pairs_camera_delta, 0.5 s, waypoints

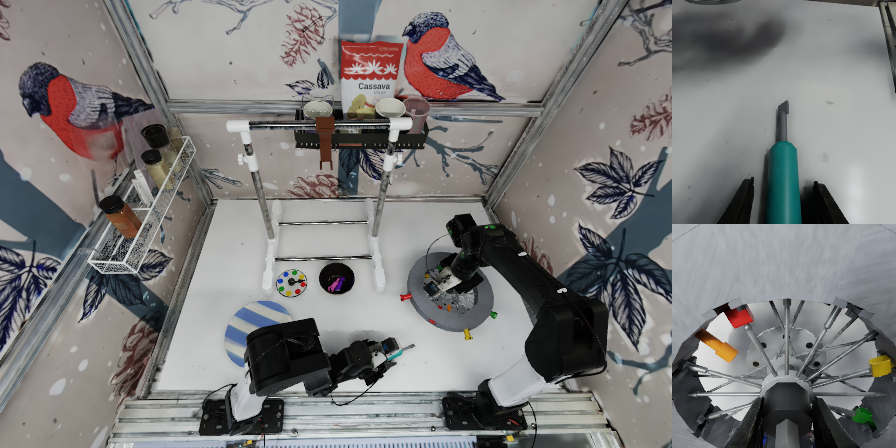R 331 179 845, -2 62 79, -53 -68 51, 32. L 150 375 835, 81 7 58, 35 73 -58, 38. Camera 894, 1 -63 -77

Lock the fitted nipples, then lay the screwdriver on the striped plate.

R: position x=+0 y=+0 z=+0 grip=-32 | L: position x=+5 y=-2 z=+0 rotation rx=+0.2 ry=+0.4 rz=-0.8 grip=-1
